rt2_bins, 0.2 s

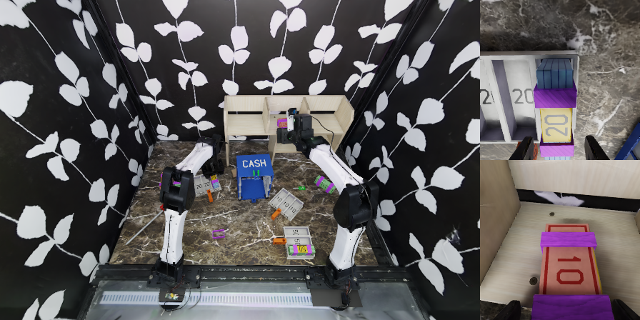R 555 -159 265, 85 14 -50, 16 -99 0, 79. L 429 184 72, 5 0 -100, 32 -95 1, 44. Camera -134 55 883, 64 0 -77, 1 -100 1

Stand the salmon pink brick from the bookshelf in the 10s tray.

0 128 128 128 128 128 128 37 129 127 132 127 127 128 133
